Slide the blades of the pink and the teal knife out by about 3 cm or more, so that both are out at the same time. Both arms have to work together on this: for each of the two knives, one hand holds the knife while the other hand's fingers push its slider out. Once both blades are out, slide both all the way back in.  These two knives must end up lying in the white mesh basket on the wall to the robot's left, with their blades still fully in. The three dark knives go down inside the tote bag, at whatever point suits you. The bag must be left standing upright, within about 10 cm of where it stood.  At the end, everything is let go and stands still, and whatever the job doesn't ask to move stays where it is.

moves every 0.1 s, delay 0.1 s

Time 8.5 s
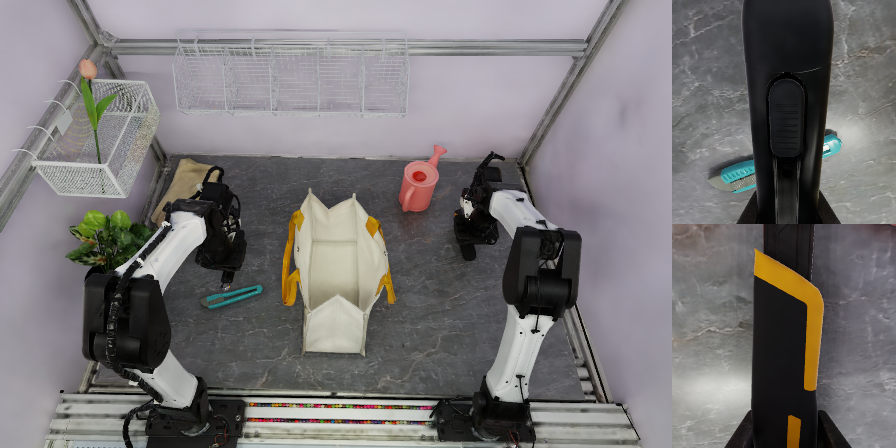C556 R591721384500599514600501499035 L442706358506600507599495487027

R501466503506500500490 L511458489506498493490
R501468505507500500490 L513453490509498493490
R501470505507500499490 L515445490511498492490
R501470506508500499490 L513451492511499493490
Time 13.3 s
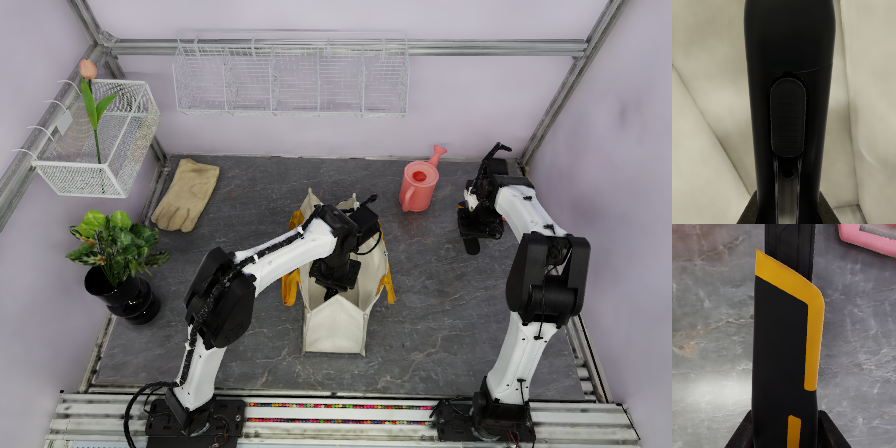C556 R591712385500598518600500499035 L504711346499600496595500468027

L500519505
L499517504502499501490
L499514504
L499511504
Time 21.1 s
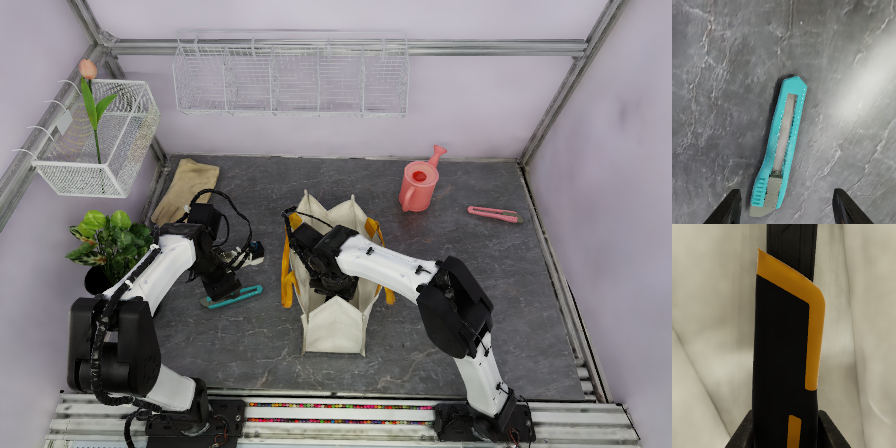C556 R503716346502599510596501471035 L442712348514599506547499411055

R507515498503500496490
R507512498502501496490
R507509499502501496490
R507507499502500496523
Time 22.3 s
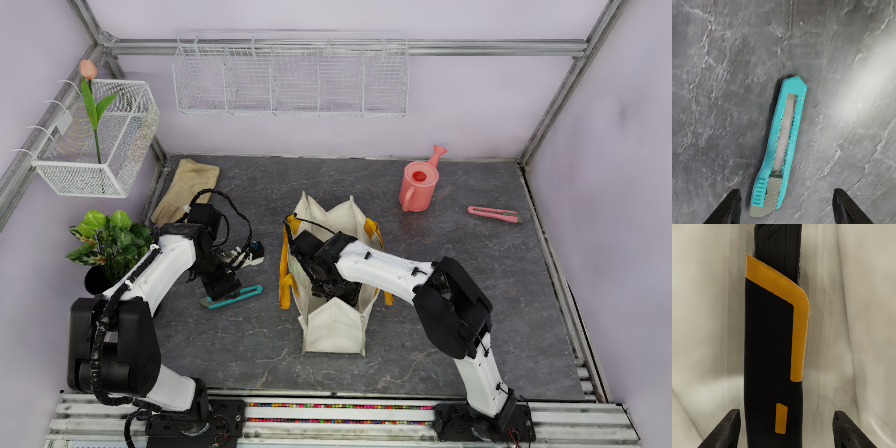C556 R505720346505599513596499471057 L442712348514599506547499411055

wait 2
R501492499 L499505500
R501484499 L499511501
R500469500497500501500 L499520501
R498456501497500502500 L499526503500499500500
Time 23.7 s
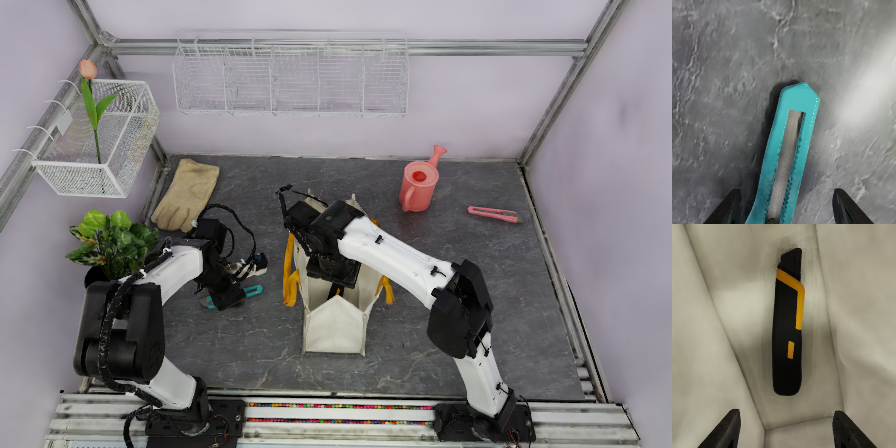C556 R503696347502599510596501471057 L442725348515599507547499412055

R503447496502499512500 L497515502
R502449497502499513500 L497513502
R501444498504499515500 L497511501
R501443498505498516500 L498509500
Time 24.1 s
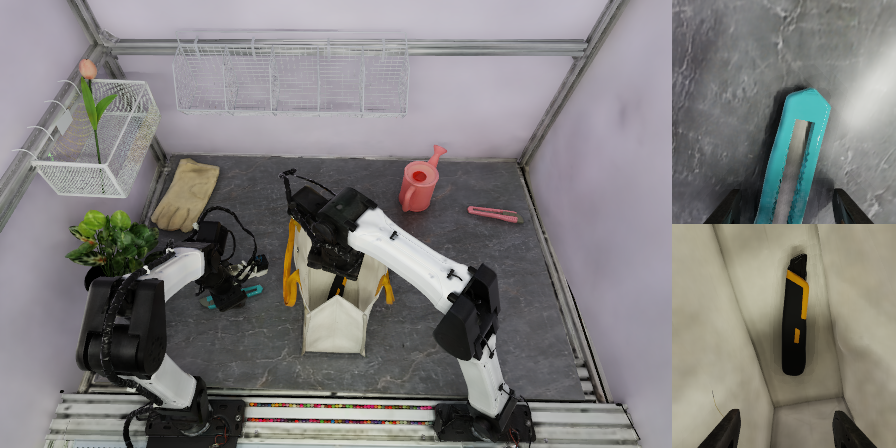C556 R503685347494599513595509471057 L442728349515599508547500412055

R501450498505498514500 L498508499
R502447497506498515500 L498508498
R502445497508498516500 L498507498
R502449498507498515500 L498506498
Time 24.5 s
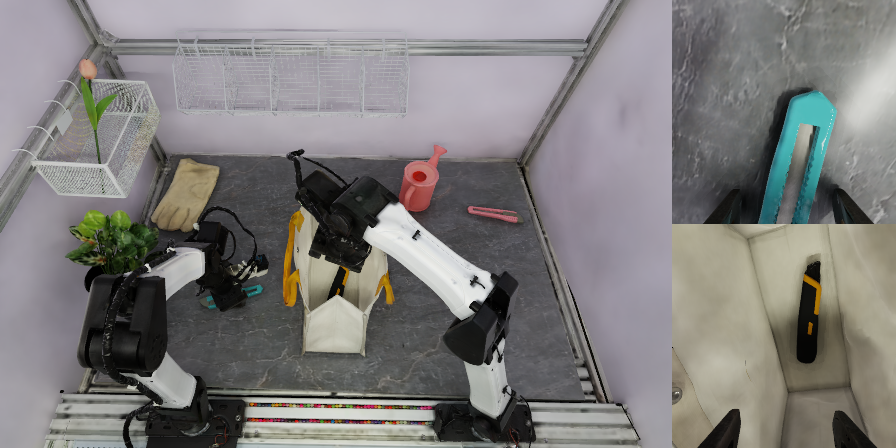C556 R502673346484597518594521472057 L442729349515599508547500412055

R503450498508498514500 L498505498
R502453499508499513500 L498505498
R503459498507499512500 L498505498
R503462498506499511500 L498505498
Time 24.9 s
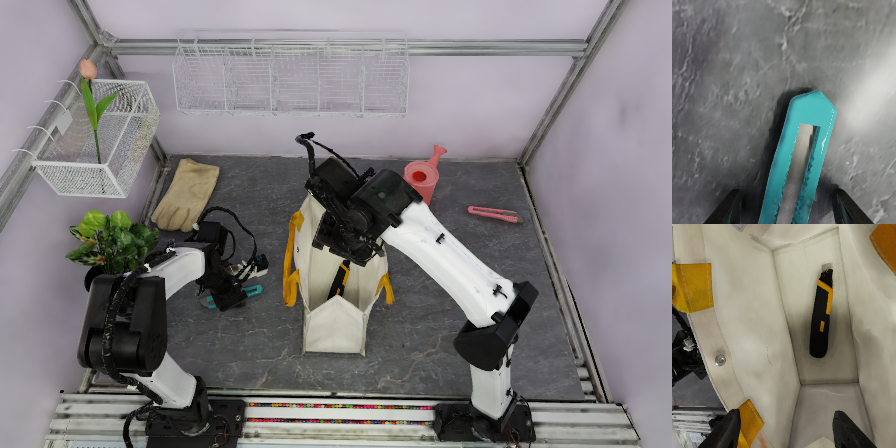C556 R503662346476594524592530474057 L442728349515599508547500412055

R503466498506498511500 L498505498
R501471499505498510500 L498505498
R501473499505498509500 L498505498498499501460
R500474500505498509500 L498505498498499501460
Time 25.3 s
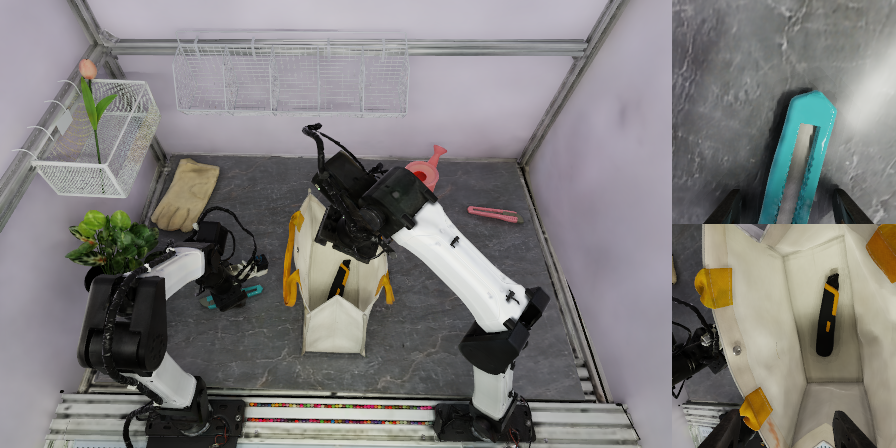C556 R504657345472592527590535475057 L442728349515599508547500412046

R500474501505499509500 L499503496498499501463
R500472500505499509500 L499502495497500501474
R500470500506498510500 L499503494497500501474
R501471500505498509500 L499503494497500501474
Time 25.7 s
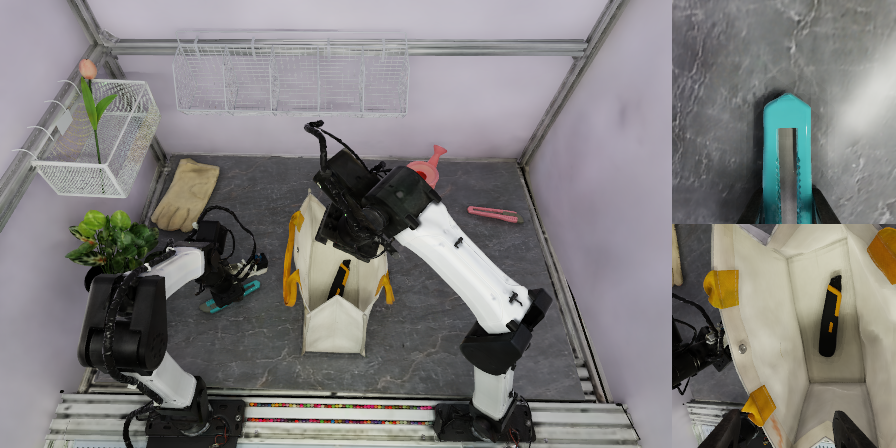C556 R503655345470591529590537476057 L442728350515598509547500412027

R501476499504498508500 L499503495
R501479500504498508500 L499503495
R501483499503498506500 L499502495
R501484500503498506500 L499503495
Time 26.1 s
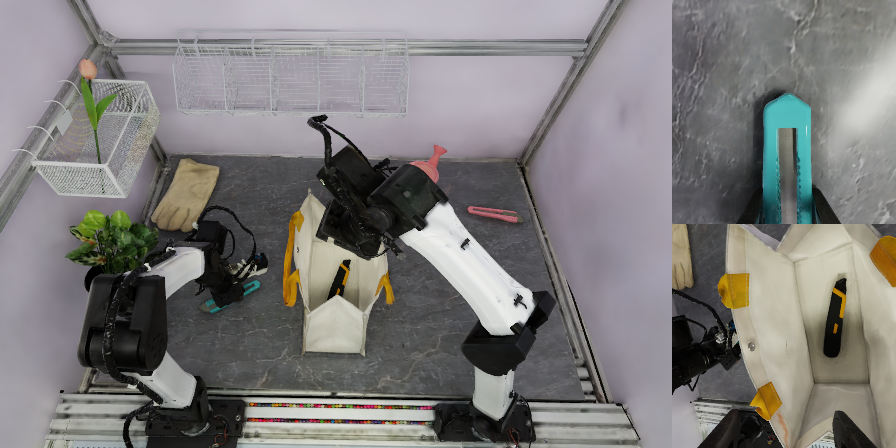C556 R504652345468590530589540477057 L442728350515598509547500412027

R500484500503498506500 L499502495
R500485500503499506500 L499502495
R499487501503499505500 L499503495
R498492501502500504500 L499503495
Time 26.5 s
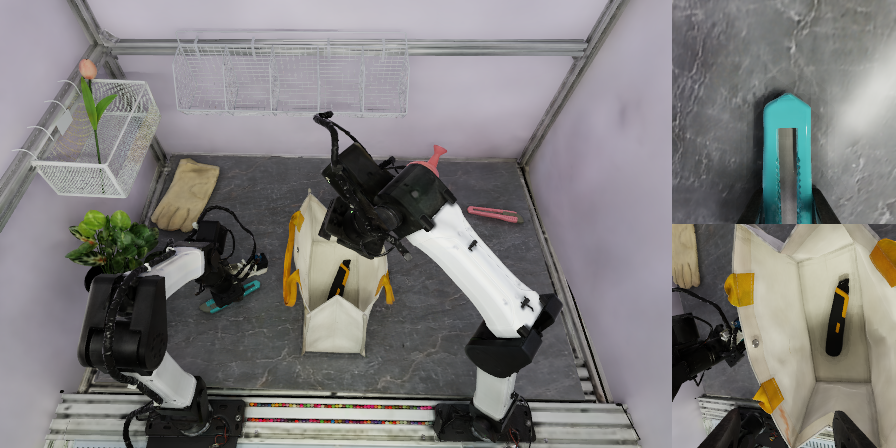C556 R504649345465588531588543478057 L442728350515598509547500412027

R497498502 L499502495
R497501502 L499502495
R499502502 L499502495
R499503501 L499502495
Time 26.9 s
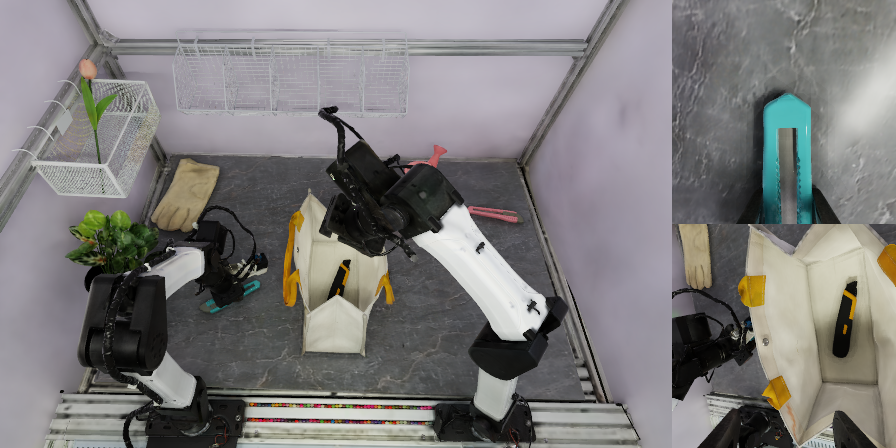C556 R504647345462586533586546479057 L442728350515598509547500412027

R500503501 L499502495
R500503501 L499502495
R500503500 L499502495
R500503500 L499502496
R500503500 L499502496
R500503500 L499502496
R500503500 L499502496
R500503500 L499502496
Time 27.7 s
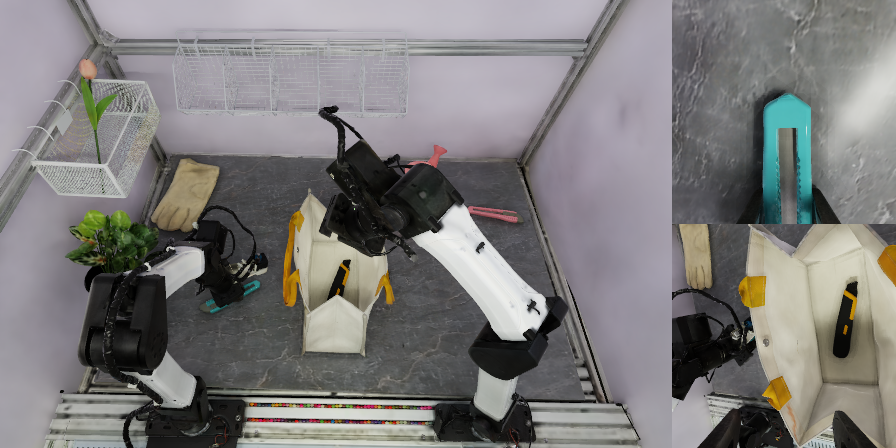C556 R504647345462586533586546479057 L442729350515598508547500412027

R500502500 L499502496
L499502496
L499502496
L499502496
R501498502502499500509 L500487497
R502496503504498500509 L500472498498498500490
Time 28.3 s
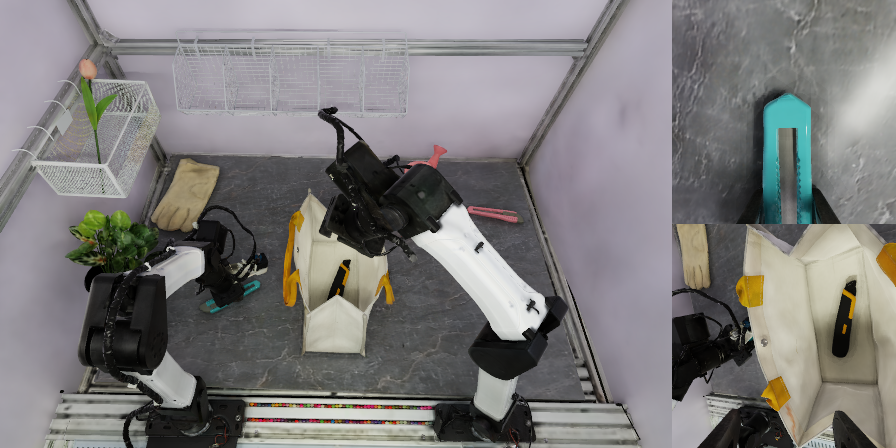C556 R504648345462587533586546479059 L441728350515599508547500412027

R502495503505498500505 L500465500
R504492504506497500500 L505453511503495497490
R506488504508497501500 L508445518506492494490
R507486504509497501500 L511440520507489492490
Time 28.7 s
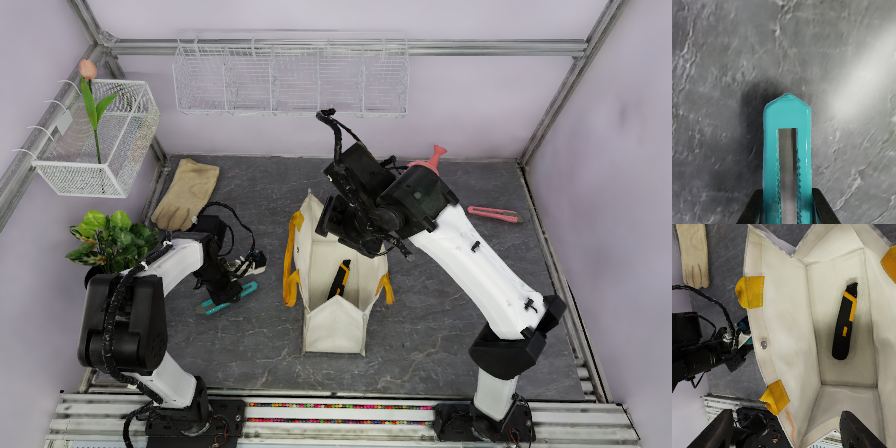C556 R503649346462587533587545481066 L441723348513599500550493414027

R508484504510497501500 L515439521507486488490
R508483505511497502500 L517440519506484486490
R507485505510498501500 L517447516505485486490
R507486505510498501500 L517446517505484485490
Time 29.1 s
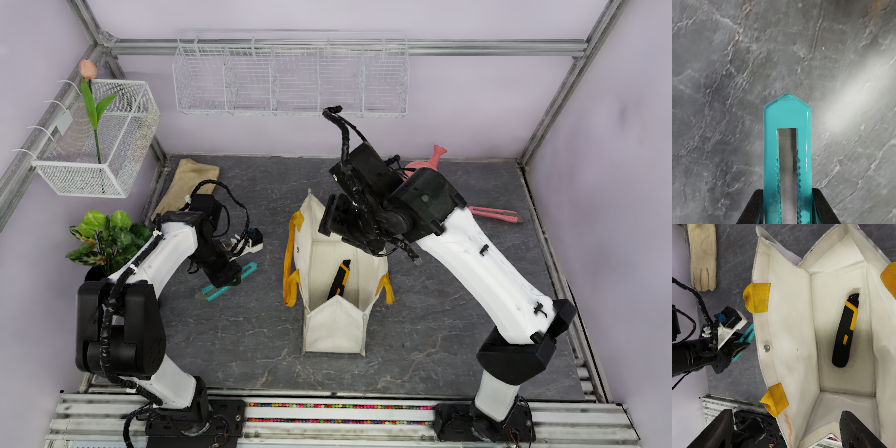C556 R504647346461584537587547485066 L444709353519598503560491420027

R506485506510497502500 L519444517505483484490
R506487505509497501500 L517448517505485485490
R507485506510497502500 L519447517505485484490
R506484506511498502500 L519447516504485483490
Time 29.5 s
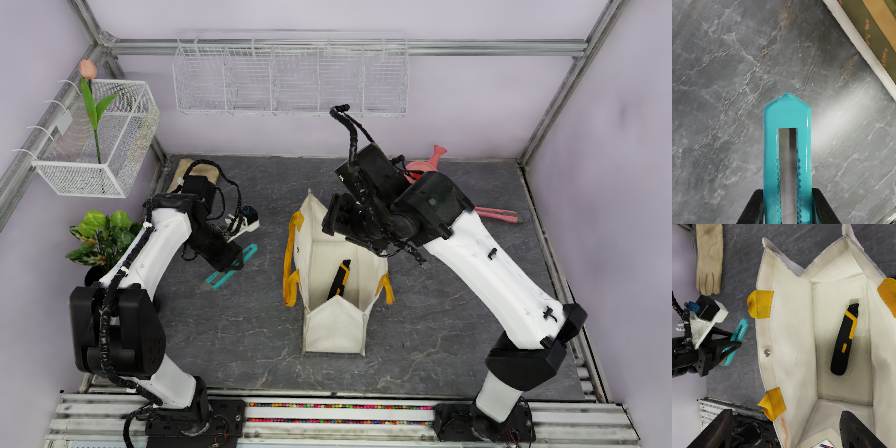C556 R505646347460582541587548490066 L447697357528596507570484430027

R506486505510498501500 L519450516504486483490
R506485505510498502500 L520449518504486483490
R505485506510497502500 L522449518504486482490
R506486506510497501500 L522448518504487482490
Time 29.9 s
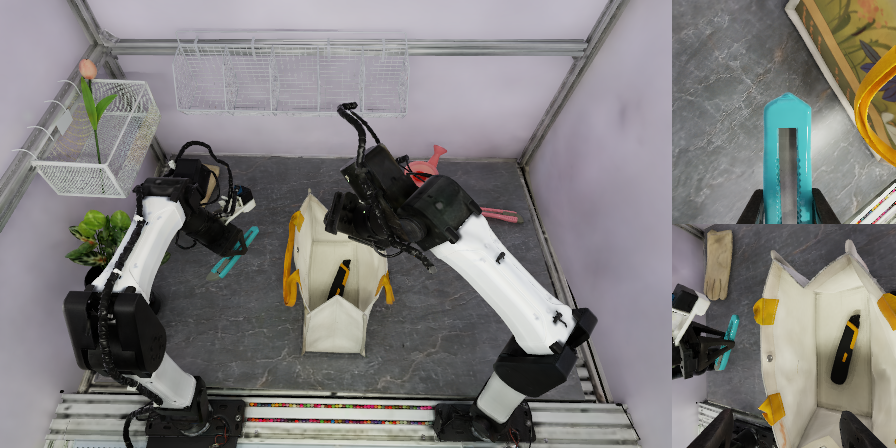C556 R506645348458579545587549495066 L451686361538592510577475441027

R505485506510497502500 L524446517505487481490
R505485506510498502500 L526444517505488481490
R506485505510498502500 L526445516505489481490
R505484505510498502500 L528444516505489481490
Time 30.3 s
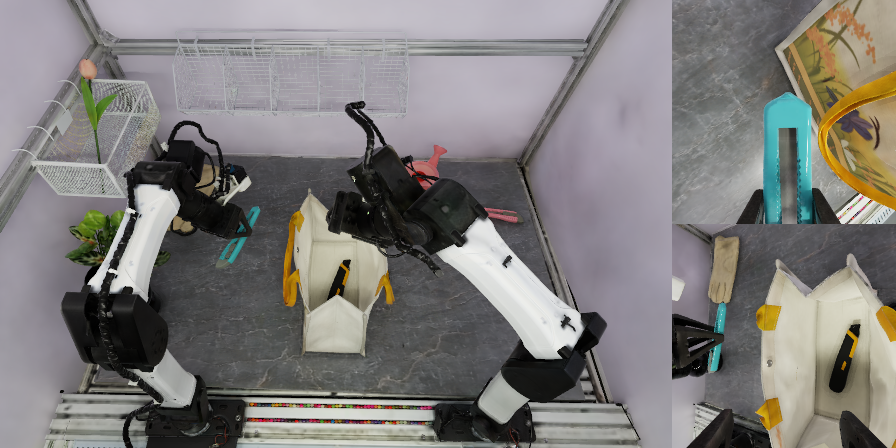C556 R507644349457577548587549499066 L456674365547587516581465453027

R506484506511497501500 L531444514505488480490
R505485506510497501500 L531446513505489481490
R506485506511497501500 L533446514505488481490
R506484506512497502500 L534445517505487480490
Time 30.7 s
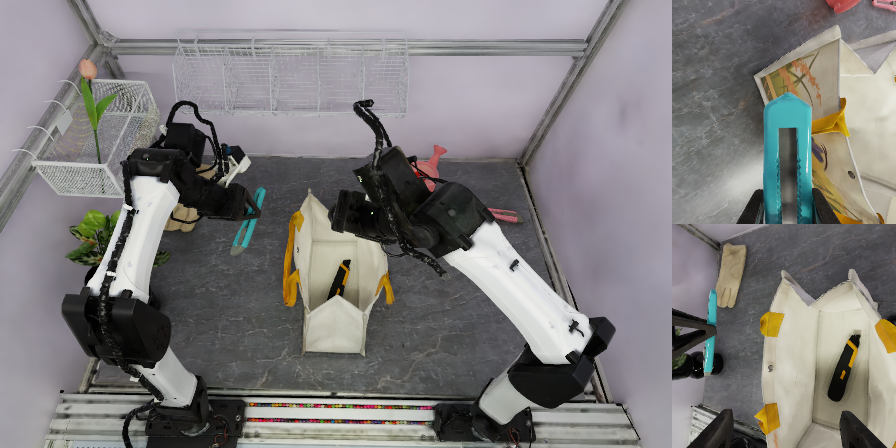C556 R508642351456574551587549504066 L463663369556580521581453464027

R505485505510498502500 L527455515506491484490
R505483505511498502500 L528457518506490484490
R504483507512497502500 L530458521507489483490
R505485507512497502500 L536456525507487482490
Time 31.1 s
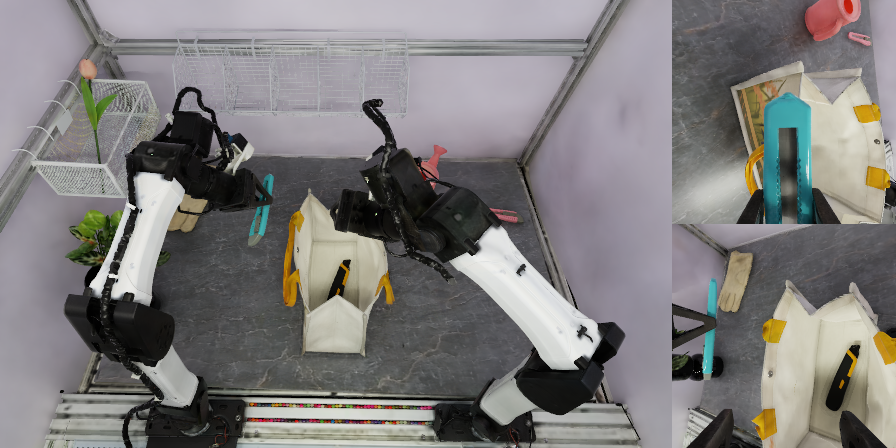C556 R509641351454570554586549510066 L470656372561575525579444477027

R505483508513497502500 L540454527508487481490
R503482509514496502500 L541452528508487481490
R502483509514496502500 L539453530509486481490
R501485511514497502500 L538453529509486481490
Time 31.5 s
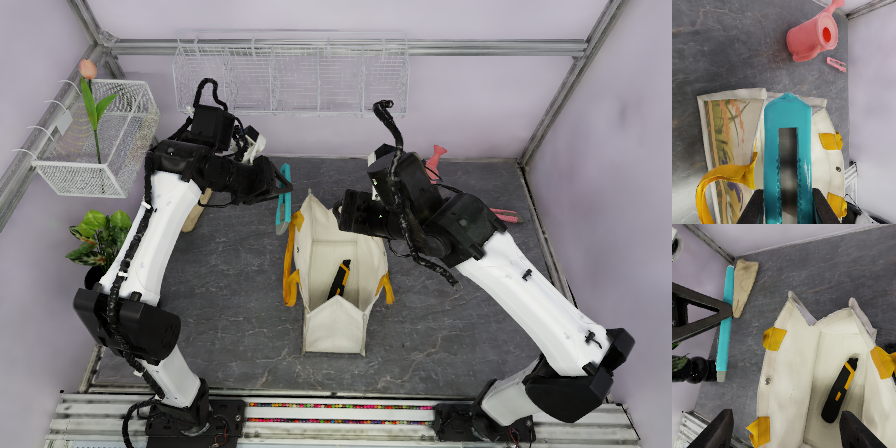C556 R510641353452566558586548516066 L481652376566569530574434490027

R499486511513497502500 L535454527509487481490
R499486510511498502500 L528456523510489484490
R498486509510498502500 L524457521511491485490
R499487508508499502500 L521457518511493486490
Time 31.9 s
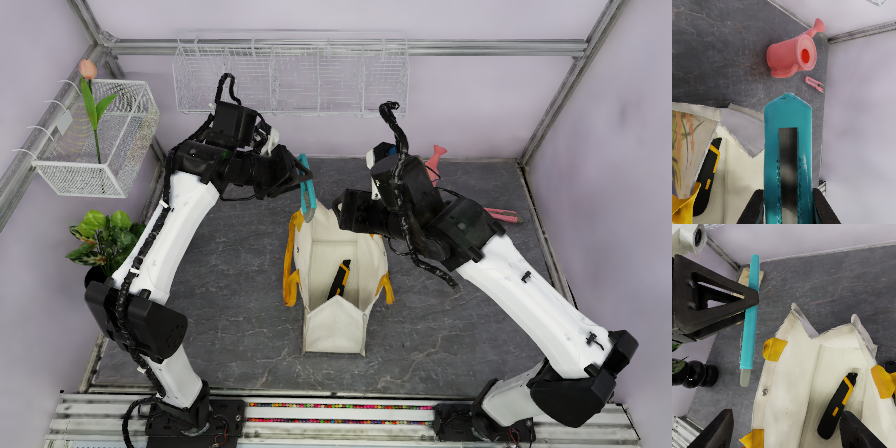C556 R510641356451562562586547522066 L491649381569563536567426501027

R499489507507499502500 L519458515511494487490
R500490506506499502500 L518460513511495488490
R500491505505499501500 L516460512512496489490
R500491504505499501500 L514460511513497490490
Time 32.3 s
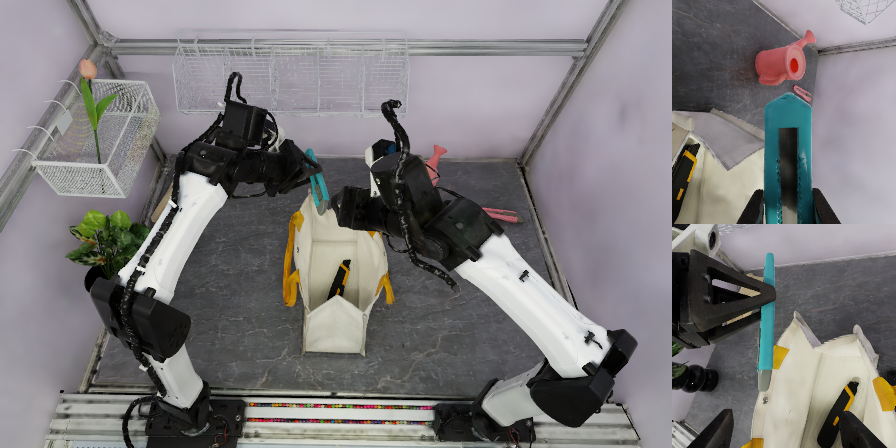C556 R509640358450559563585546524066 L495647383570559540562422507027

R498493505505499501500 L511462509513498491490
R496495506505499501500 L508464508513499492490
R495497508504499501500 L507466506513500493490
R496496507504499501500 L506467505512501494490
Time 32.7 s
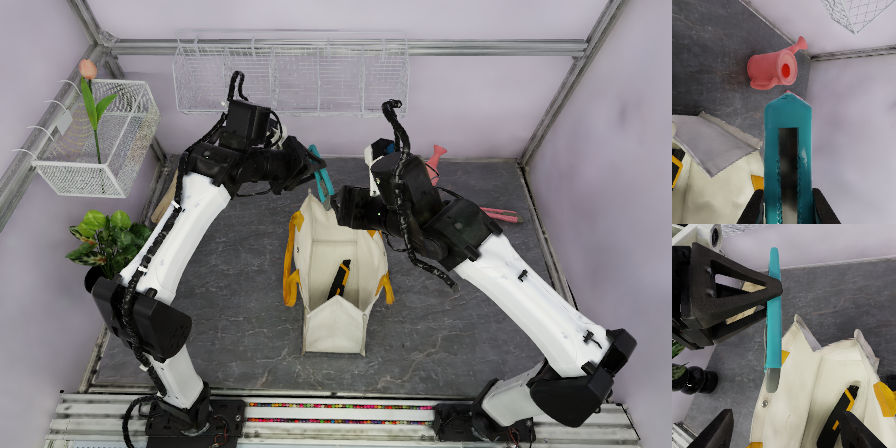C556 R509640358450558564585546525066 L497645385571557542559420509027

R497496506503499501500 L506468504512501495490
R497497504 L505469504512501495490
R497498504 L505470504512501495490
R497498503 L504472503511501496490
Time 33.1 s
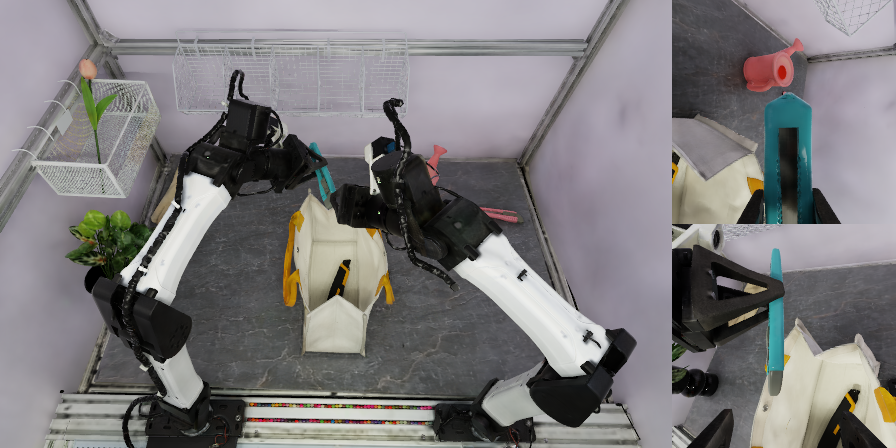C556 R509640359450557565585546525066 L498644386571555543558419507027

R497498503 L502475501509501496490
R498498503 L501480499506501497490
R498499502 L500487497504501498490
L499492496
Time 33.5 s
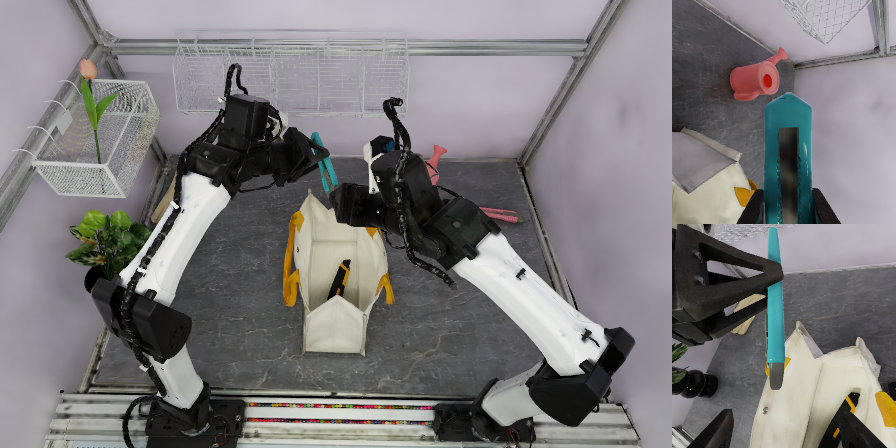C556 R508640360449556565585546526066 L499639387573549547555417501027

L499496496
L500500498
L500504499
L500506500
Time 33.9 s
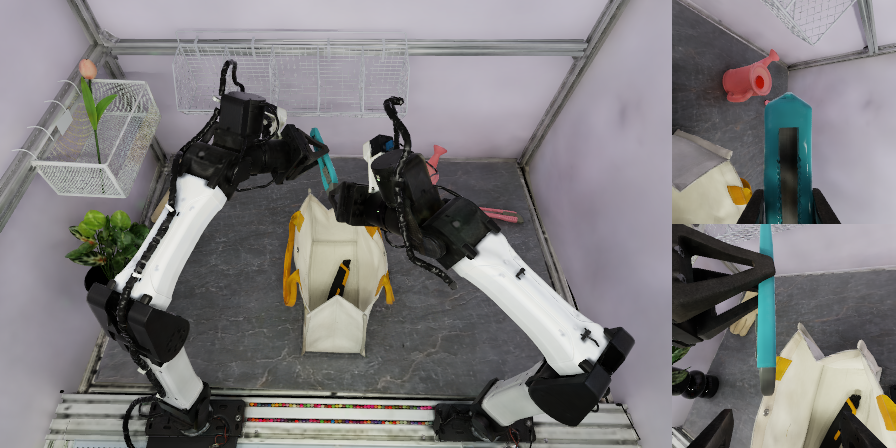C556 R508639360449556565585546527066 L499636386574547548554416499027

L500506501
L500506501
L500506501
L500506501
L500506501
L500506501
R499502502 L500505500
R497504504 L500505500
R494508511500501499500 L500504500
R492512516501502499500 L500504500
R493510517 L500503500
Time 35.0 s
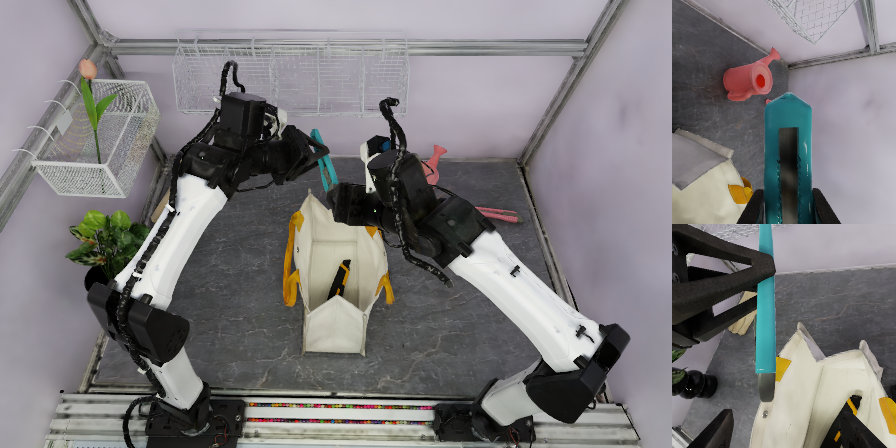C556 R507641362449557565585546527066 L499637386574547547554416499027

R496506515 L500502501
R499499510503502501500
R501495506503502501500
R501495503
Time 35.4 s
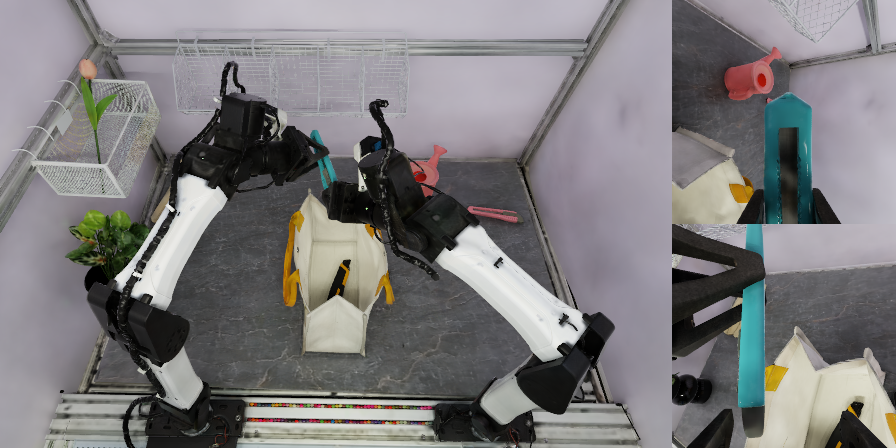C556 R505645365450557565585545526066 L499637386574548547554416500027

R502496503
R502496502502501500464
R502496502501501500464
R502497502501501500481
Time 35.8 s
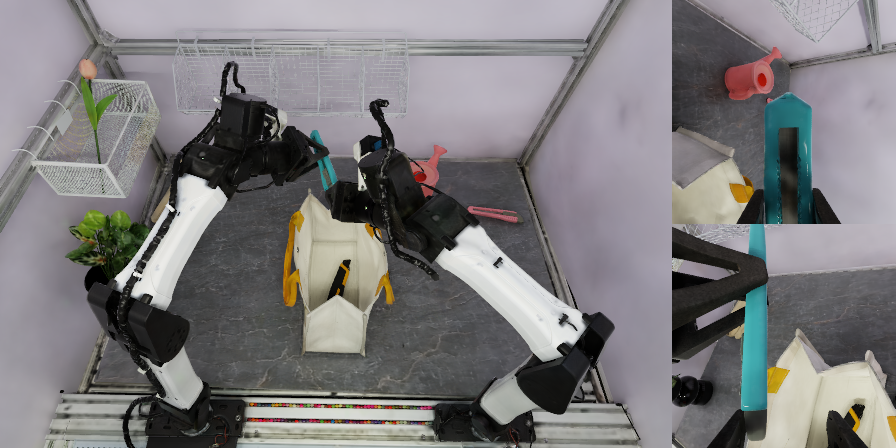C556 R504644365449556565585546527040 L499637386574548547554416500027

R505498503
R505498503 L499498500
R504498503 L499498500
R503498506
R502497509
R500496516
R498496521
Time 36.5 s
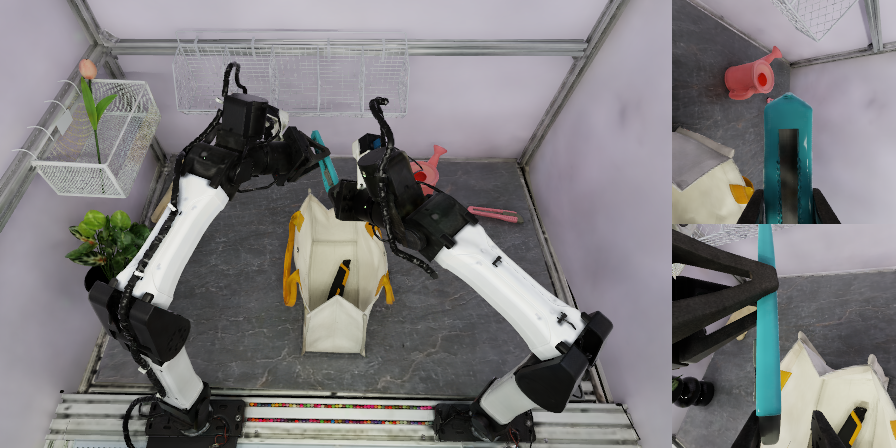C556 R504644366449556565585545527030 L499638386574548547555416499027

R496495525 L501499498
R497494526 L503500495
R499494523502503501500 L506500491498503500490
R499493523503503502500 L508501488497505499490
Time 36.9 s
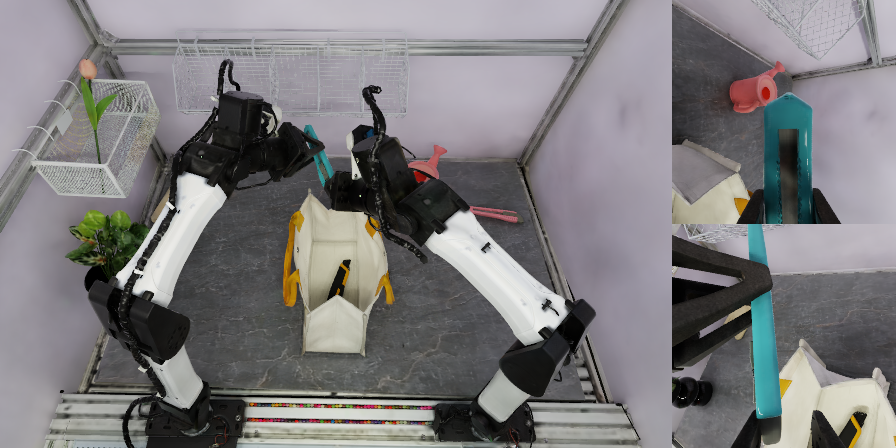C556 R502644370449559563585544527030 L496637390571547552556417500027

R500491525504504502500 L509500486497505499490
R499491527504504503500 L509501487496505498490
R498491529505505503500 L510501486496506498490
R499490529505505504500 L511501485496506498490
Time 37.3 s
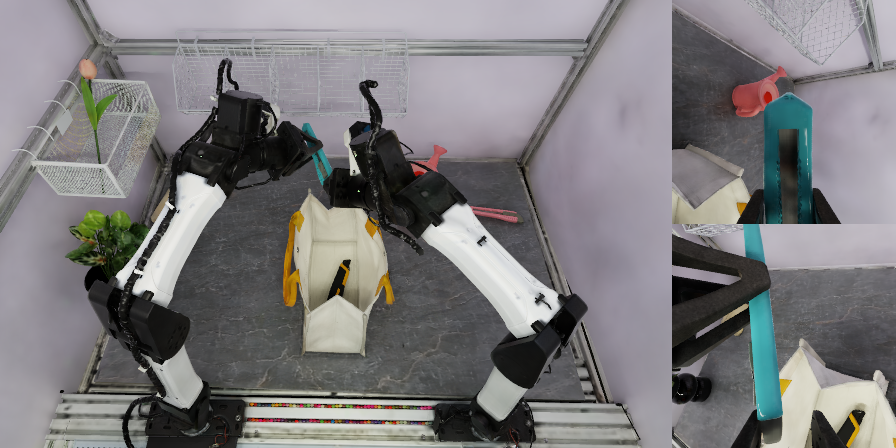C556 R502644371449561561586544528030 L495637391570548554557417500027

R499489531506506504500 L512501484495507498490
R500490530506506504500 L510500486496506498490
R500491523505505503500 L503497493498503498490
R501493520505505502500 L500497498
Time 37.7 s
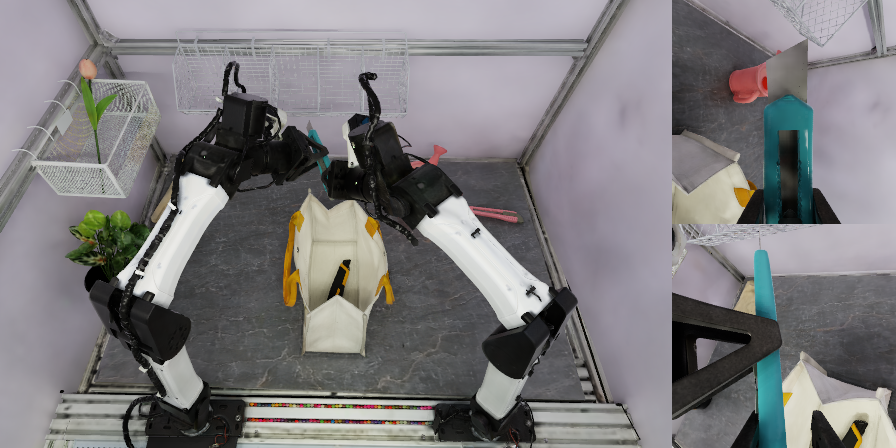C556 R501643375449560562585545528030 L498638387573549547556417500027

R502494518504505502500 L499497501
R503494516504504502500 L498497502
R503494516504504502500 L498497502
R503494516504504502500 L498497502
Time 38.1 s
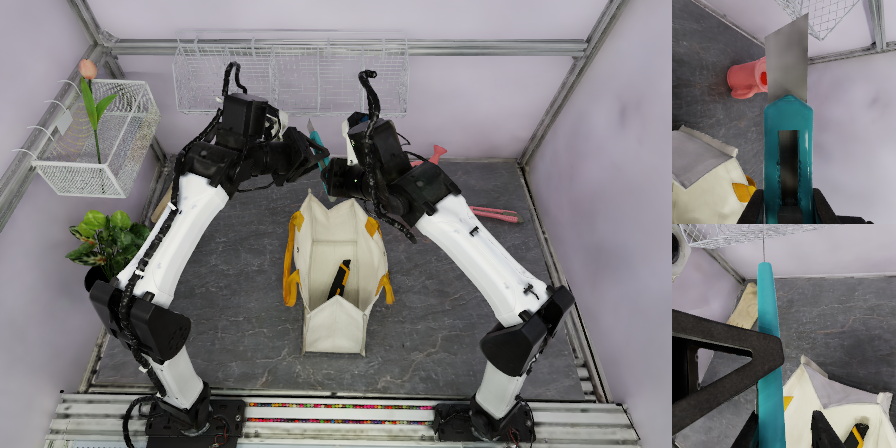C556 R500643376449559562585545528030 L499638386574549546555417500027

R502495515504504502500 L498497502
R503496513504504501500 L498498501
R503497510503504501500 L498499501
R504498507502503500500
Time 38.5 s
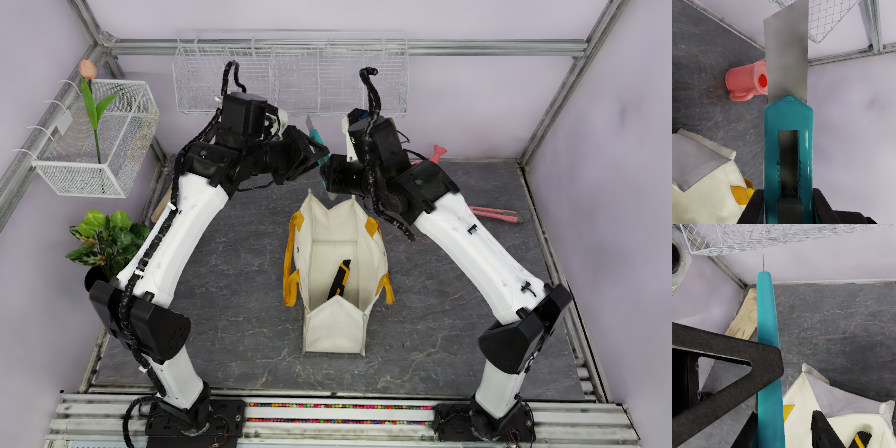C556 R500642378448557563584546528030 L499638387574548547555416499027

R504499507502503500500
R505499506501503500500
R504499505501503500500 L499501499
R504500505501503499500 L499502498
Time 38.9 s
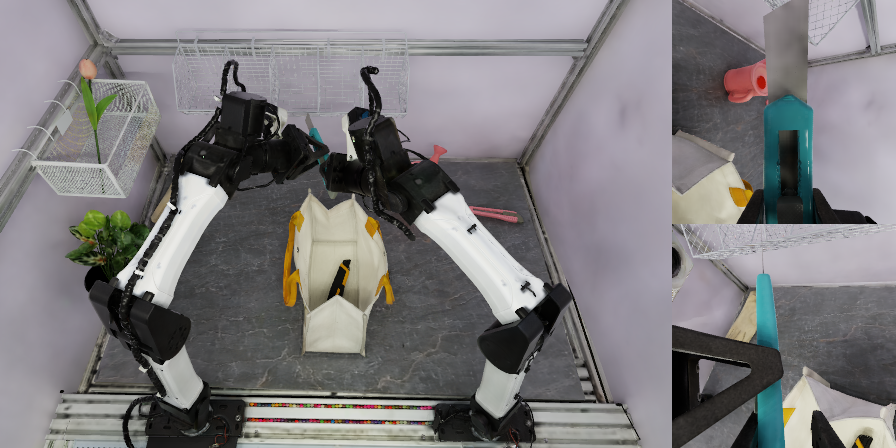C556 R500641379448556564584546528030 L499637387574547547554416499027

R504500504501503499500 L499502499
R504500504501503499500 L499502498
R505501504 L499502498
R505501503 L499502498
R505501503 L499502498
R505501503 L499502498
R505501503 L499502498
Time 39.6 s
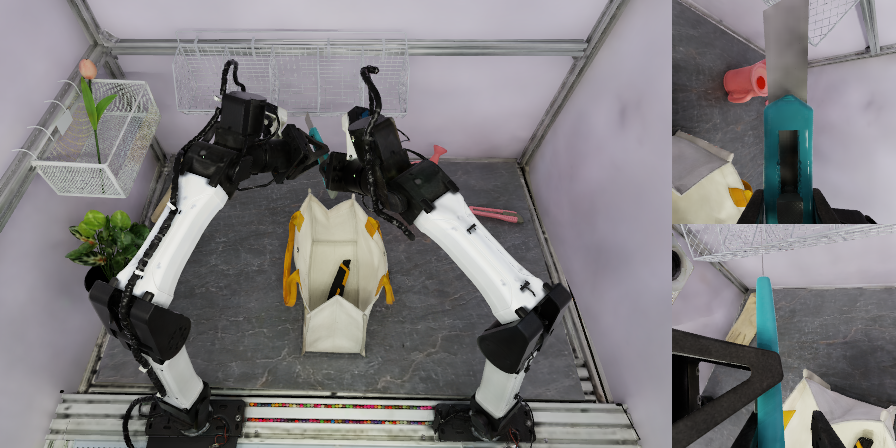C556 R500641379448556565584546528030 L499637387574547548554416499027

R505501502 L499503498
R505501502 L499503498
R511494494500502498535 L499503498
R517487486500502496535 L499503498
R524491485498498493519 L499502499
R528493484498495491500
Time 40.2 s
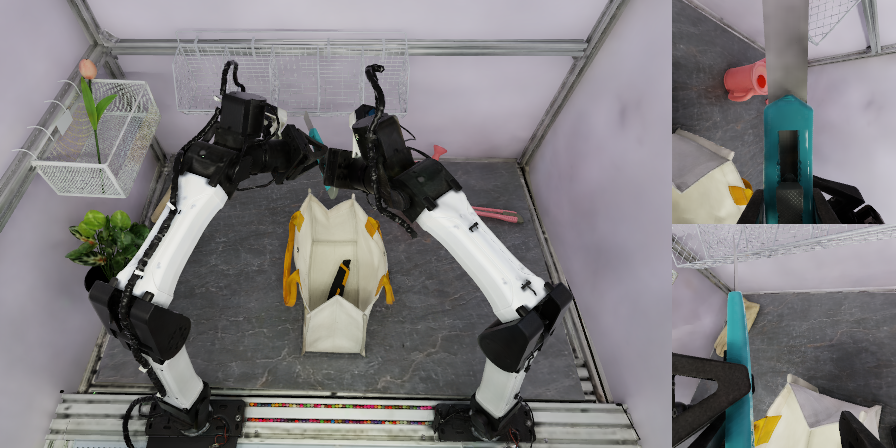C556 R504642381453557568587543524065 L499637386575547547554416500027

R537500490497494489500 L487508507500499505490
R544507495496494487500 L475514515501500508490
R552514500496496485500 L465521520500500511490
R562522504494499482500 L455529526500499514490
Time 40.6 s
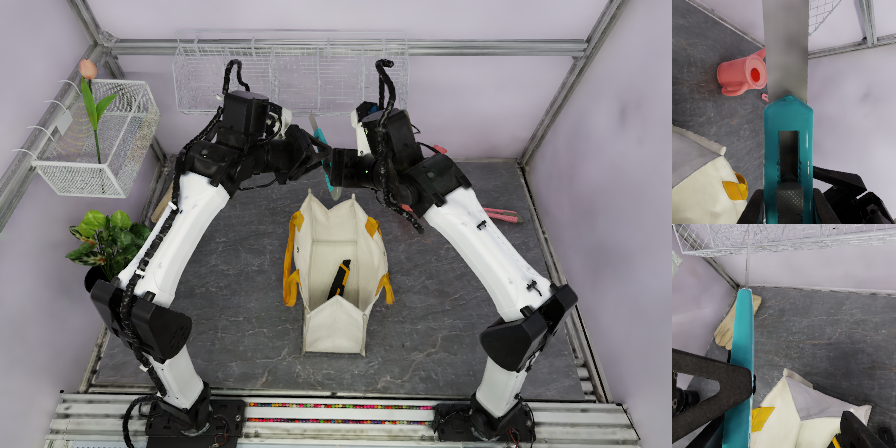C556 R506640381449558564586539533067 L501636385578546543552415497027

R571530507493502480500 L444536529499496517490
R568529505492506481500 L442536529498492516490
R565527504492510482500 L440534528497488516490
R564523503492514483500 L438530529497484515490
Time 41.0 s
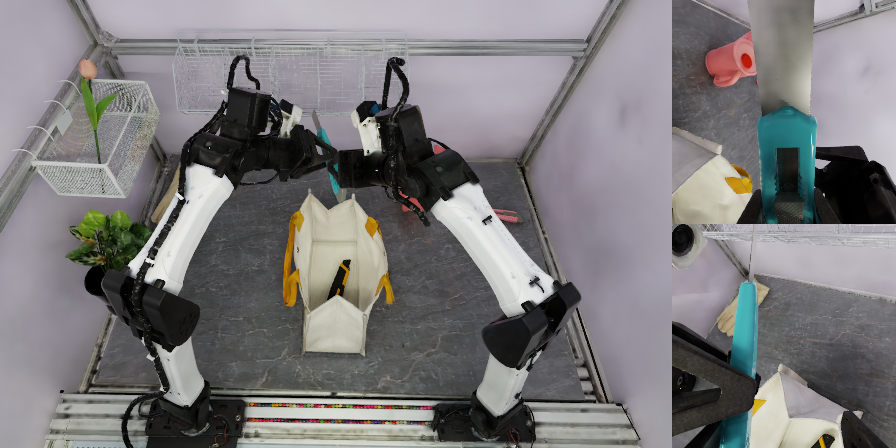C556 R507642382443558558582536544067 L503638385583546533552416487027

R564521503492515484500 L439528529497482515490
R565521503492516484500 L439528530497481514490
R565521504492516484500 L440529531497481514490
R565521504492517484500 L440528531497481514490
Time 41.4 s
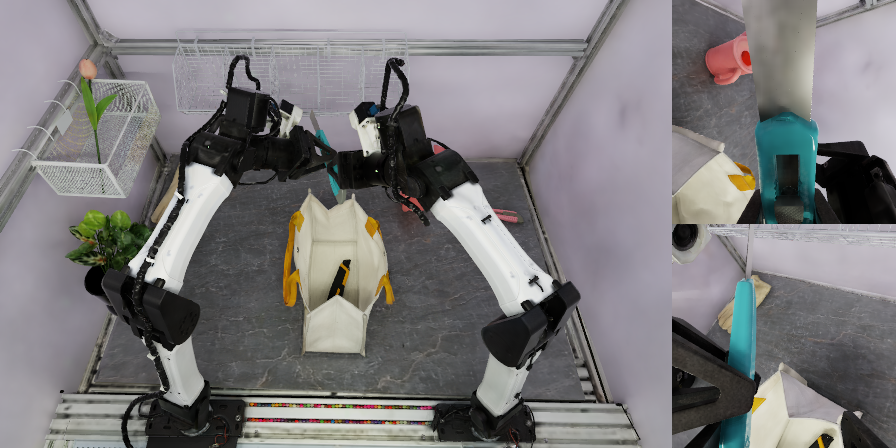C556 R507643382443559557582535546067 L503638384583546531552416485027

R566521504491517484500 L440528530497481514490
R566521504491517484500 L440528531497481514490
R566521504491517484500 L440529531496481514490
R565521504491517484500 L440528531496481514490
R565520504492517484500 L440528531496481514490
R566520504492517484500 L440528531496481514490
R500500500500500500500 L500500500500500500490
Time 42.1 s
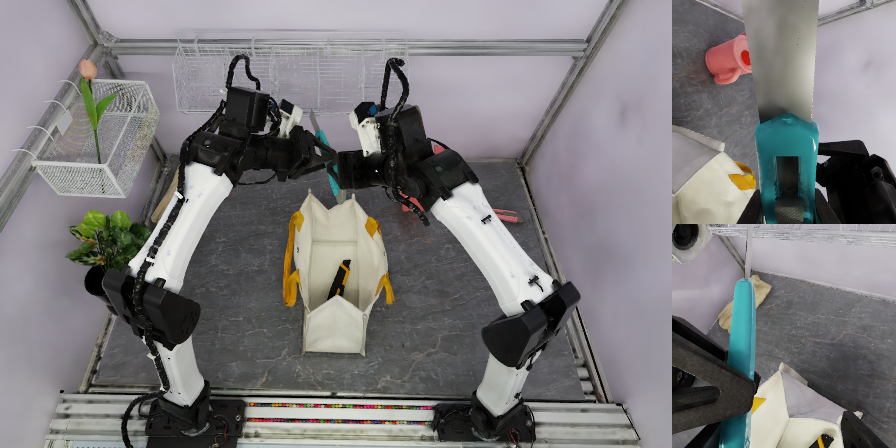C556 R507643382442558557581535546067 L503638384583546531552416485027

hold
R503500501 L496501503
R505500501 L495502503
R505500501 L495502502
